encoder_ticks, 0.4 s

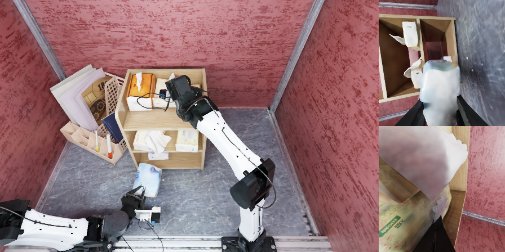R joints 37 107 120 -51 39 -56, 453 -100 373, 87 -15 -47, 44 -20 88, 0. L joints -80 62 3 38 -56 73, 176 98 126, 90 -38 -21, -19 9 -98, 42. Camera -139 -87 905, 64 1 -77, 1 -100 0
2465,3262,3408,1470,2494,1409,0,1137,2754,2088,2479,1416,2880,42

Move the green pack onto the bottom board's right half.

2490,3231,3356,1449,2521,1427,0,1137,2754,2088,2479,1416,2880,36
